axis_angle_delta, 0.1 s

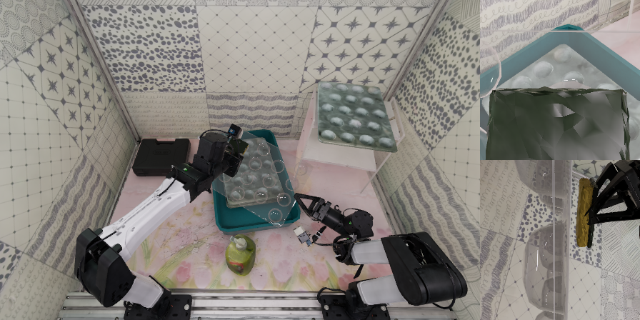R 277 -136 215, 54 83 16, -43 11 90, 4. L 394 76 299, 80 -36 -48, -47 -87 -15, 51. Camera -119 55 884, 64 0 -77, 0 -100 0

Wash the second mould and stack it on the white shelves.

right position: 0.1 -0.1 0.0; rotation: 0.16 0.26 -0.95 1.0; gripper: 0.0
left position: 0.4 3.5 -1.1; rotation: 0.14 0.53 -0.84 2.1; gripper: 4.7
